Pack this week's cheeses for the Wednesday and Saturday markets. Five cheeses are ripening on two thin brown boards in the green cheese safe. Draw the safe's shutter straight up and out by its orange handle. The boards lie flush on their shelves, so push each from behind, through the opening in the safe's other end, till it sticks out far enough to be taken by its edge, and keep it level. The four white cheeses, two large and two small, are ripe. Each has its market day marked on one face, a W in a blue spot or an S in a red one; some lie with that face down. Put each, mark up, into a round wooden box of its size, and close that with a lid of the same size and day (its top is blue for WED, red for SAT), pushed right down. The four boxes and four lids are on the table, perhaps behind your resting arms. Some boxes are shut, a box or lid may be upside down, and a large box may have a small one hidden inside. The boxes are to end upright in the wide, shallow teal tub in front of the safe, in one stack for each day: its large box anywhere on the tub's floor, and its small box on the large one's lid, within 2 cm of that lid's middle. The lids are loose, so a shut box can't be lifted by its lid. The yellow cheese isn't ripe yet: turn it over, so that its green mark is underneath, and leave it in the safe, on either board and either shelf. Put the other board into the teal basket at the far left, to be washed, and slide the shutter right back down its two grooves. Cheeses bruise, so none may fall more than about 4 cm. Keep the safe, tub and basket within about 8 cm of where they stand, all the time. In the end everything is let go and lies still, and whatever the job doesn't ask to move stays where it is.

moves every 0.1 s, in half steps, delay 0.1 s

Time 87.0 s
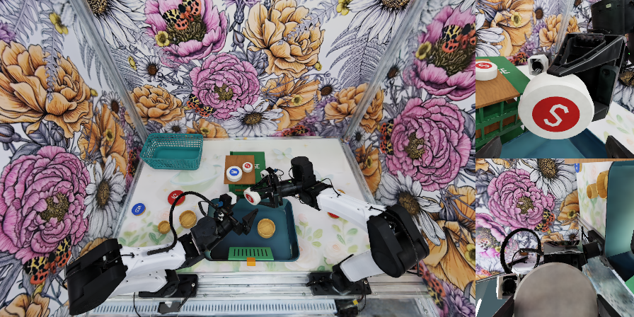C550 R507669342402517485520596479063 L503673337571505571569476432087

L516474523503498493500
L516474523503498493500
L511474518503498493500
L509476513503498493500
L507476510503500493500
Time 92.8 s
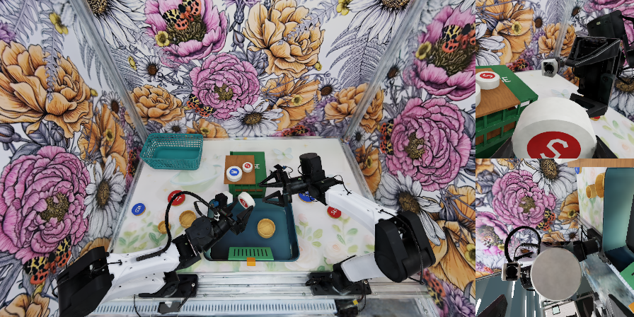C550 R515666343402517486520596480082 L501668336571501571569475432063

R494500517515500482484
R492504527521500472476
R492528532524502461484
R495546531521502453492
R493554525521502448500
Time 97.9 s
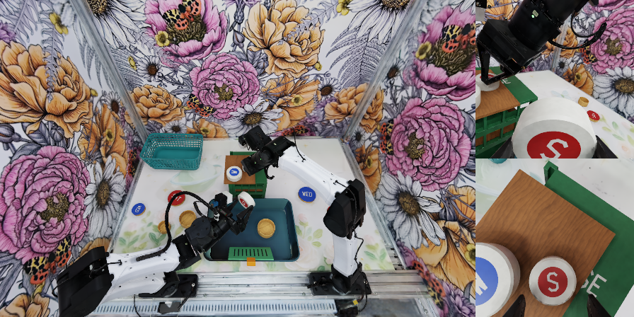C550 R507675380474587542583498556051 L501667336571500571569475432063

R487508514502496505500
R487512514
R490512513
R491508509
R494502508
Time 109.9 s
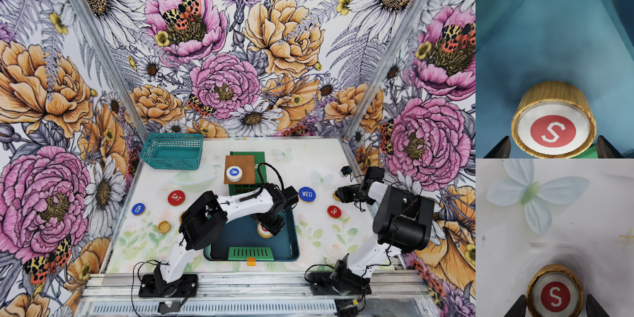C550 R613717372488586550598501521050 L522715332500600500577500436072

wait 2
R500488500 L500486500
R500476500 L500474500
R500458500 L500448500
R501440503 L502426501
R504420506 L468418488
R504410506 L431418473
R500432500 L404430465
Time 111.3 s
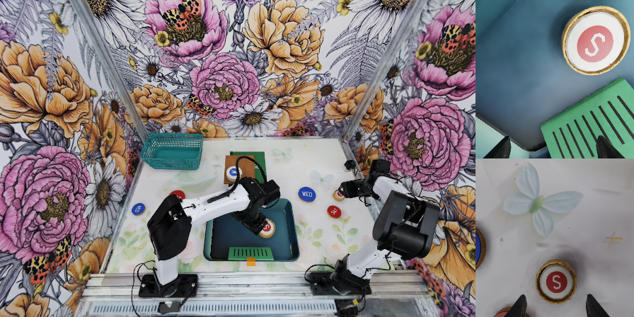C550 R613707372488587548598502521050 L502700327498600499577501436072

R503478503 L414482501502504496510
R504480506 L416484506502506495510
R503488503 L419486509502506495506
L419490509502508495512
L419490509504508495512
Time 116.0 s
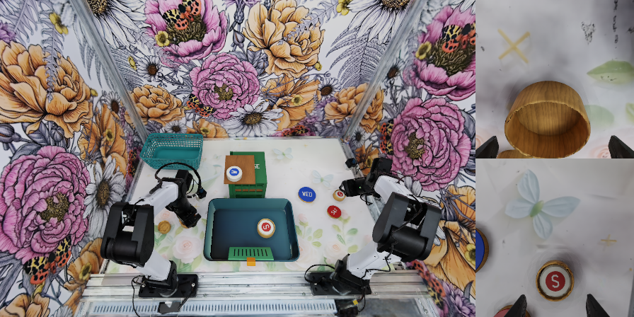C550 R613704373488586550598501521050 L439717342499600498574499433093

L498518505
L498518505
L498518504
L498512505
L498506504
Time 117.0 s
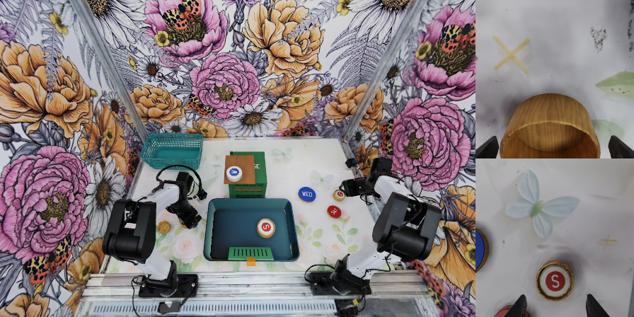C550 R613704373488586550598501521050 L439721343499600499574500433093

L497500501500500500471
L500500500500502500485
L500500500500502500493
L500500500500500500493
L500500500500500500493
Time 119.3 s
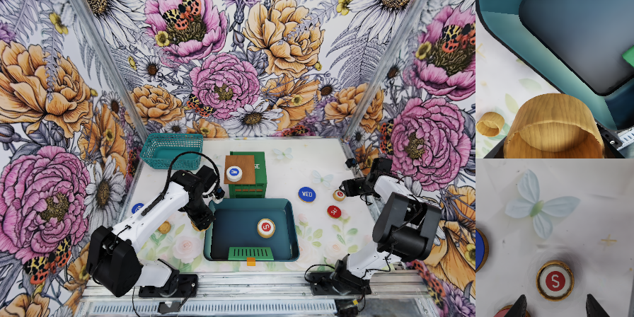C550 R613704372488586550598501521050 L461691328499600498568499426072

L559496496503490499490
L568504505505490498490
L586512508505494498490
L568508511506494496490
L558518522508492497490
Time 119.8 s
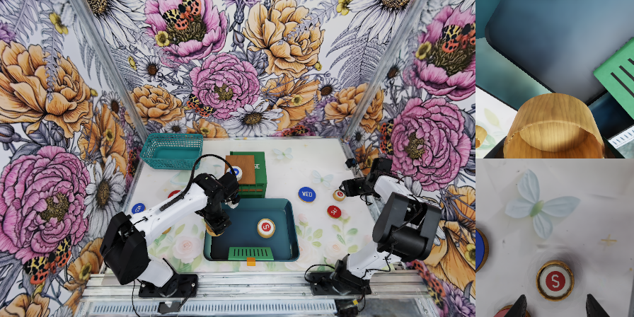C550 R613704372488586550598501521050 L474694325497600496566499425072

L557530528509492495490
L566544534508496497490
L555532529509498495490
L550536534510498493490
L549536538510498493490
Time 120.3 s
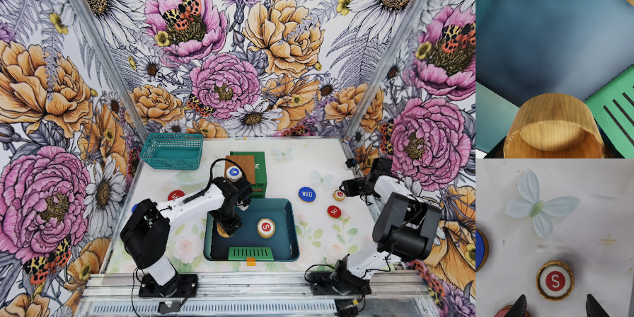C550 R613704372488586550598501521050 L483704328496600495567499426072

L550546536509498495490
L542536528506498496490
L532528521509498495490
L523522517510498493490
L518524513507498494490
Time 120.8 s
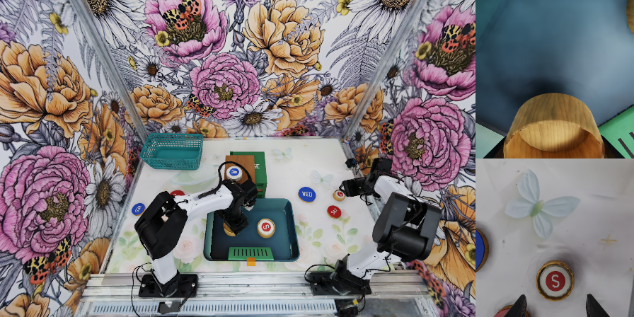C550 R613704372488586550598501521050 L488712332498600497567499426072

L511528505
L509524504
L507520503
L507518503
L506518501
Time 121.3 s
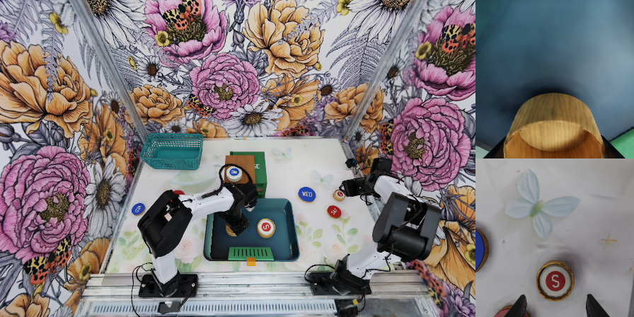C550 R613704372488586550598501521050 L489717333499600498567499426072

L506518501
L506516501
L506510501
L504506500
L503504499
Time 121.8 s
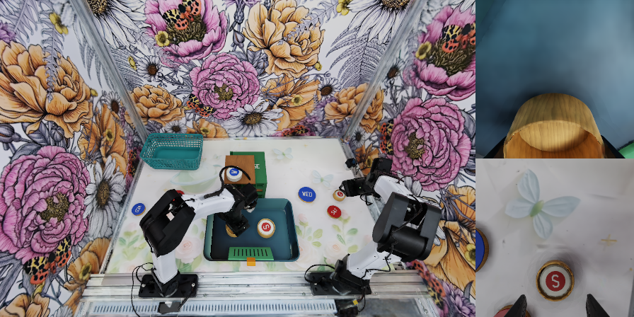C550 R613704372488586550598501521050 L489720333499600498567499426072

L503504499
L503504499
L503504499
L501504498
L501504498
L501504498
L501504498
L501504498
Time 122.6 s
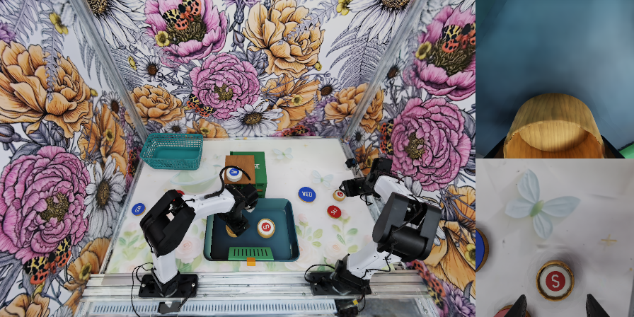C550 R613704372488586550598501521050 L490720333499600499568500427072

hold
hold
R472490498500500500513 L501504498500500500518
R444478497502500501513 L501504498500500500518
R443474496502502501507 L500500500500500500512
R440462497503506499513 L501492503
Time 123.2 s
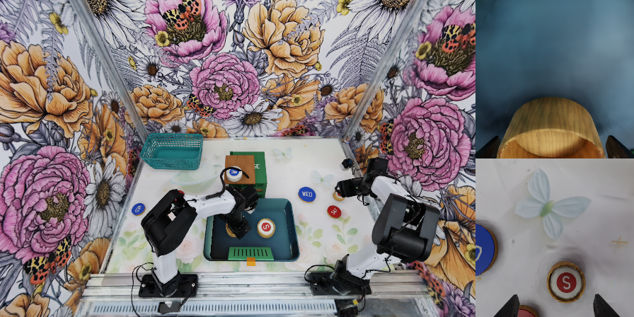C550 R609705372487586549597502523062 L490721333499600499568500426088

R441462495503510499513 L502488505
R430464490500510500507 L500490504
R449476488497510501500 L502490505
R452474489497512501514 L503480503
R449474488497514501514 L503472503
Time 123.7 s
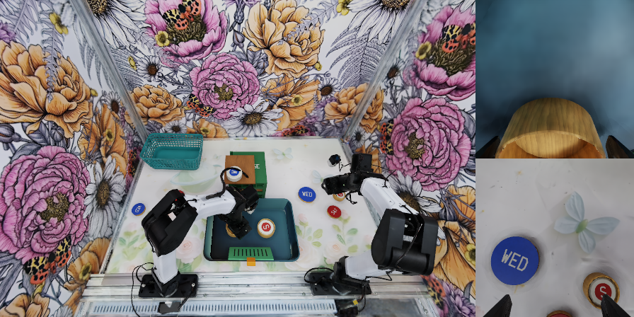C550 R594697373485584552596501526074 L490722333499600499568500426088

R435466488500512500507 L501466503
R450472488500510500500 L498470499
R456472491500514500500 L496456498
R451472491500514500500 L496442498
R435462493501514498500 L496428500
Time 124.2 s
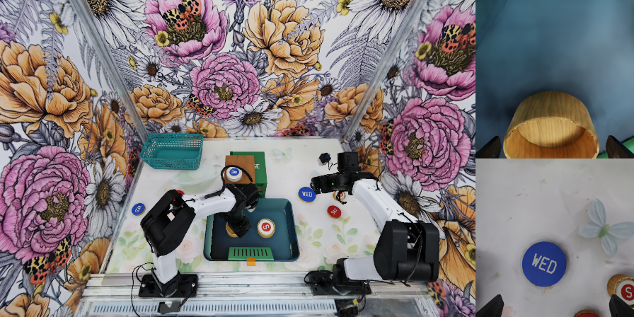C550 R581693371486585551597501525088 L490718333499600498568500426088

R453460496504512500500 L495442498
R460454502507514499500 L476438489
R456448504507516499500 L460434482498498504500
R437442504507514499500 L450418479
R451448506509512500500 L460432486
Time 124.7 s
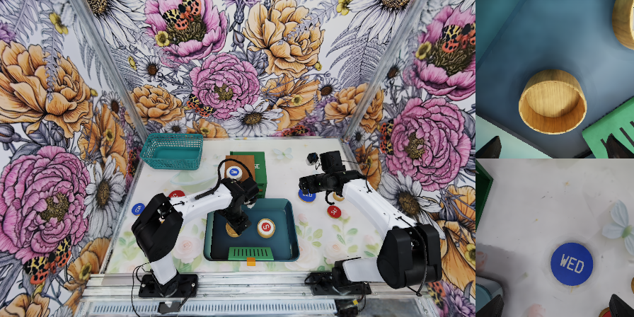C550 R567690369486585551597501525088 L489707332499600499568500427088

R458454505507514499500 L450436488499496502500
R457458503505516498500 L438442487
R441450504507514499500 L426434488498496504500
R454460505506512501500 L442444491
R458466505503514499500 L437456502
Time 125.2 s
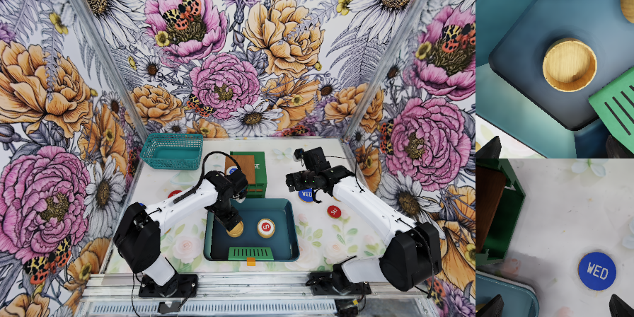C550 R553682368484583553597501526088 L479695331500600499572500430088

R454468505503516497500 L428470513499502502500
R438458507505516498500 L412474524499500502500
R452466504505512498500 L433478516
R458466505505516498500 L435484517499506502505
R456464504505516498500 L433490522499508502505
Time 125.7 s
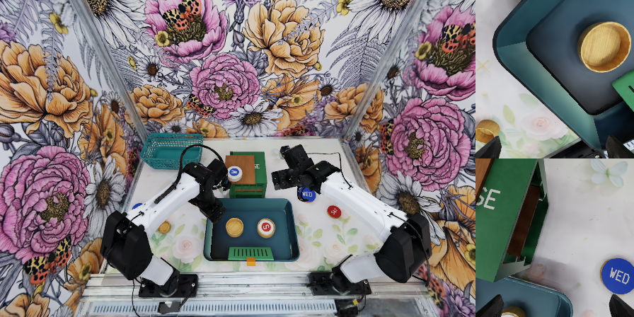C550 R540677367485583554597502525088 L466690335500600499575500434089

R442458507505514498500 L419492533499504502500
R452464504505512498500 L437494527
R457466507505514498500 L440494526502508501500
R454466503506516496500 L436494530502508501500
R439460503506514496500 L423494540502506501500
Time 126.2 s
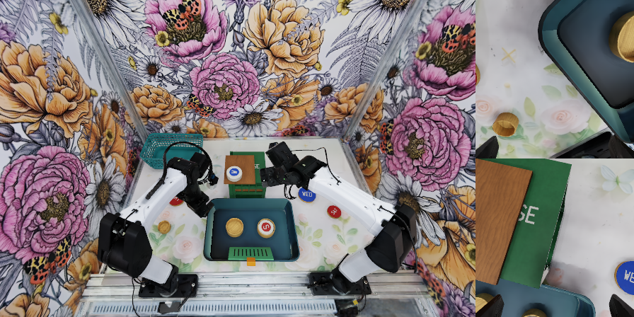C550 R528672366486582555597501523088 L453690341500600499577499436093

R454468503505512498500 L440494534500506500500
R458468505505514498500 L443502533499508502500
R456468504506514496500 L439506534497508501500
R440460506506514496500 L425506540499506502500
R453470501506510496500 L440504534499506502500
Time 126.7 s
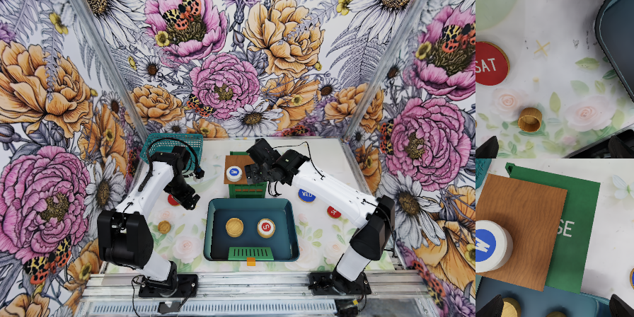C550 R516666366486581556598502522088 L441689347500600499578499438093

R456484500506512496500 L451516539502508501500
R456494500505514494500 L452528548502508501500
R437494504507514494500 L442538559502504501500
R448496503506510496500 L453530551
R466506502506512496500 L465538552504504502500
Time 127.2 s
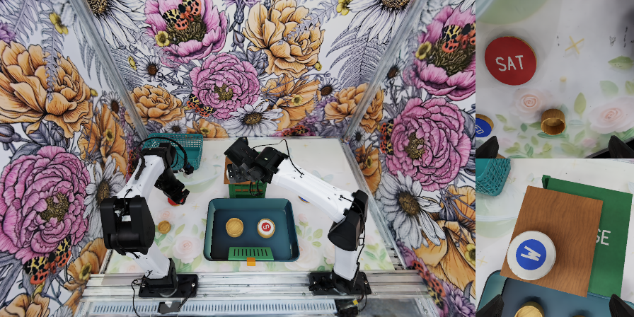C550 R499663365486580558598502522088 L428694355500600497580498440093

R480506504506512496500 L474542552506504501500
R478502510508512497500 L474548556
R476504509508510497500 L472548551504500502500
R484502506508510497500 L481532542
R495498506508510497500 L483524536506502501500
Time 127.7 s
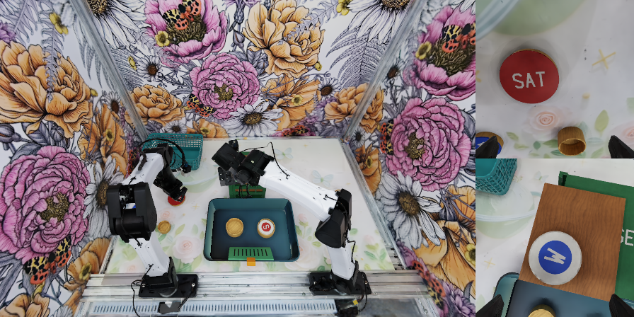C550 R492666364487581558598501521088 L424703363500600496580497440093

R502492510508510497500 L484520530506502501500
R504490511508508497500 L485520528
R504492511508508497500 L486522526
R504494511508508497500 L487520525
R503496508505506498500 L487518523
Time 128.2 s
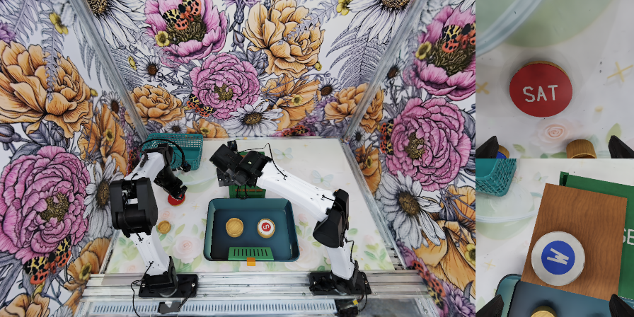C550 R492666364488580559598500519088 L423707367500600498581498441093

R502496505 L488516521
L488516521502500501500
L488514517
L490510513
L491506509
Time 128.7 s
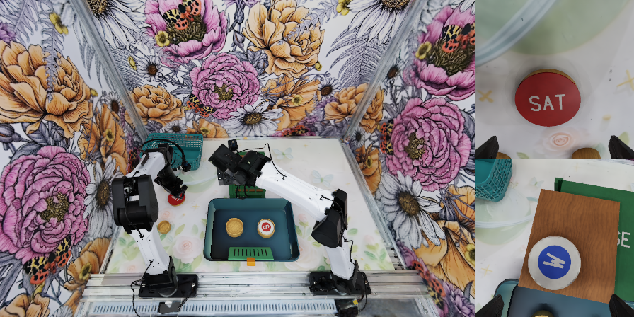C550 R492665365491579561599499517088 L422709369500600498581499441093

L492504507
L492504507
L492504507
L493504506
L497504503
hold
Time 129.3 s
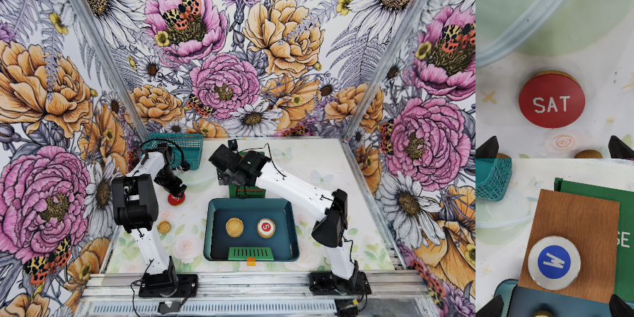C550 R492665365491579561599499517088 L421710370500600499581499441093

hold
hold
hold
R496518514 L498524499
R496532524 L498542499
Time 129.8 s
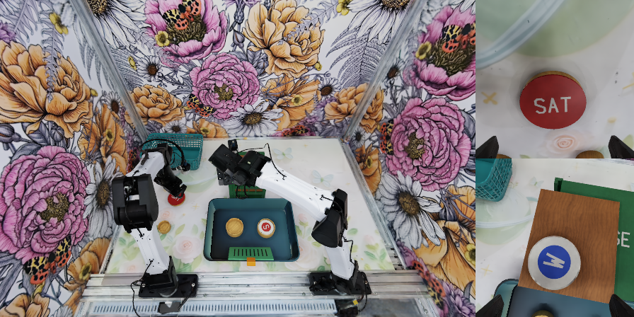C550 R492665365491579561599499517088 L421710370500600499581499441093

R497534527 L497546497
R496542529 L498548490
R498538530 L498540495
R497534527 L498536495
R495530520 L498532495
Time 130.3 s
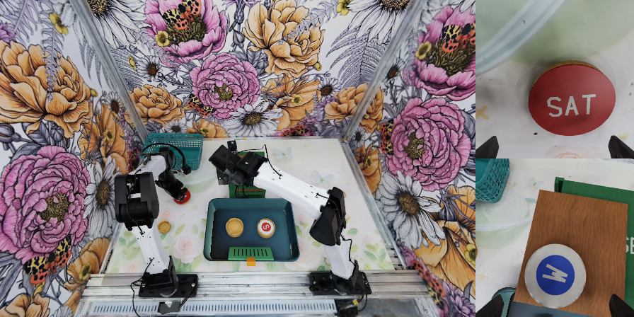C550 R492670368491579561599499516088 L421716371500600499581499441093

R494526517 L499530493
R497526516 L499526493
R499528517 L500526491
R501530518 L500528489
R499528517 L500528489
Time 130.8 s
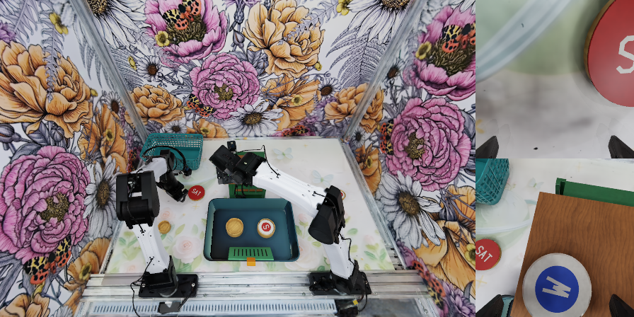C550 R491673371490578561599500516088 L420721372500600500580500441093

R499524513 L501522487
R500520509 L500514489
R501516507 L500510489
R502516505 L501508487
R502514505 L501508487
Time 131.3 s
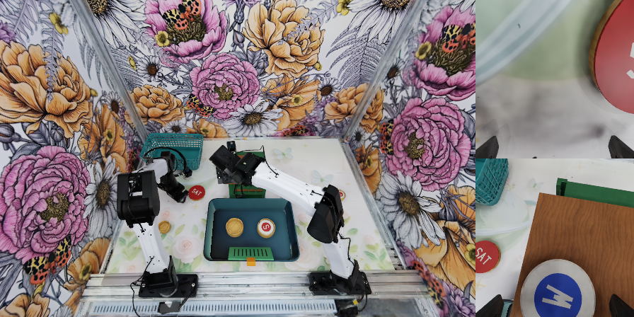C550 R490675373490578561599500516088 L420723372500600500580500441093

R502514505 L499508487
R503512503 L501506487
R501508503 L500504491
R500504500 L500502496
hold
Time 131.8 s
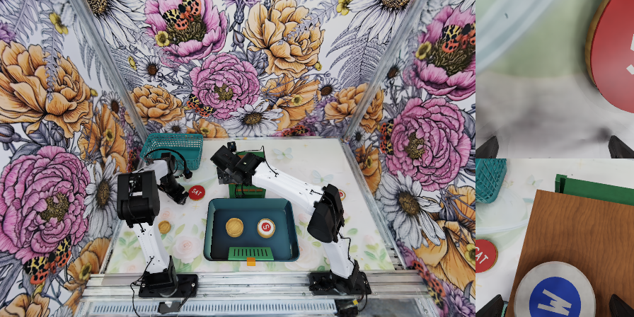C550 R491676373490579561599499517088 L420724370500600498580499441093

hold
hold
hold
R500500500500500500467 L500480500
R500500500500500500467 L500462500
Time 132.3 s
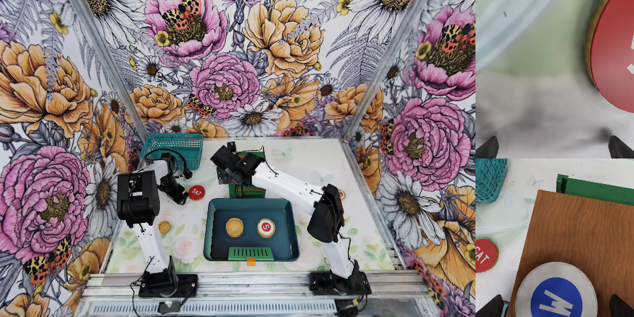C550 R491676373490579560598499517080 L420724370500600498580499441093

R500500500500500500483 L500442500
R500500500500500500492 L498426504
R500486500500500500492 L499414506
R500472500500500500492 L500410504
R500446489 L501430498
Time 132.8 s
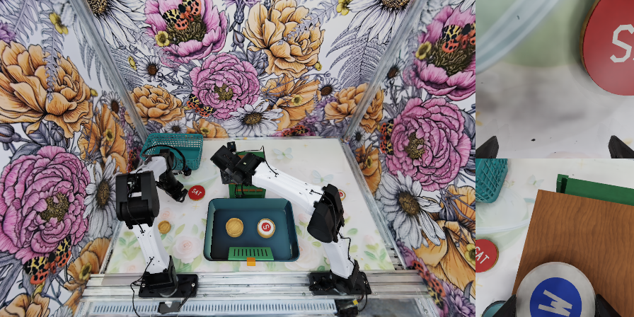C550 R491676373490579560598499518063 L420717371500600498581499441093

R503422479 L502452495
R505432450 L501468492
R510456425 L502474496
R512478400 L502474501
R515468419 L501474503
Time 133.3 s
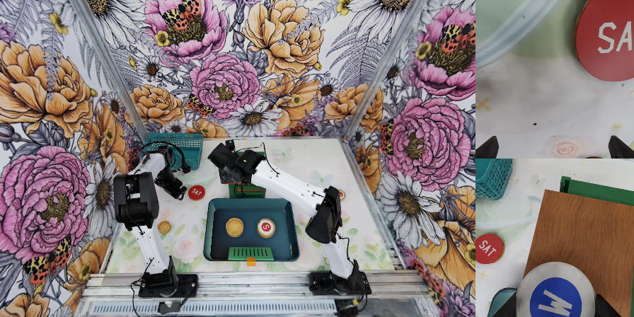C550 R490672367490581558598498519063 L420713370500600496580498441093

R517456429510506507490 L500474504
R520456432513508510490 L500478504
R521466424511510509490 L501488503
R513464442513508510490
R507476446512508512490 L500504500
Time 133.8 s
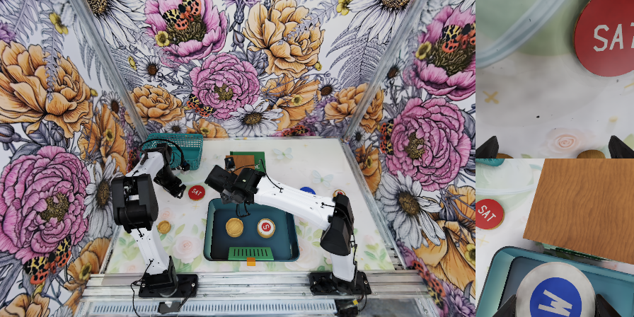C550 R492674350492583556597495522063 L420710370500600499580499441093

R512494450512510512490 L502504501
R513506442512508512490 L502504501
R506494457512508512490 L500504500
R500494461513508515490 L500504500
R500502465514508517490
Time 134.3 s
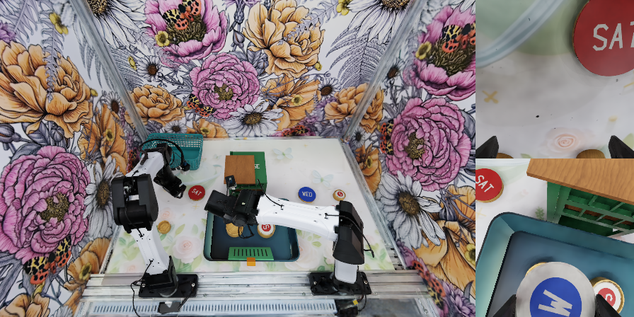C550 R493682337493583556597493523063 L420710370500600499580499441093

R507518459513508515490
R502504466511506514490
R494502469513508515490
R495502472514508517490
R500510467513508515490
